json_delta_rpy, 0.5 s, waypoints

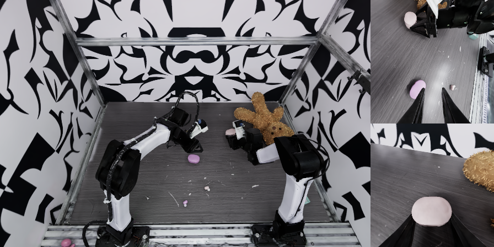R 472 -197 32, 80 33 -50, 37 -93 -1, 58. L 334 -1 129, 0 -68 -74, -84 -40 36, 33. Camera -115 73 879, 62 -1 -78, -1 -100 1

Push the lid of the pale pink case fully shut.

{"right": {"position": {"x": 1.5, "y": -2.7, "z": -21.8}, "rotation": {"roll": -0.1, "pitch": -0.7, "yaw": -1.0}, "grip": 0.55}, "left": {"position": {"x": -17.6, "y": 22.6, "z": -20.5}, "rotation": {"roll": 21.2, "pitch": 13.1, "yaw": 15.7}, "grip": 0.54}}
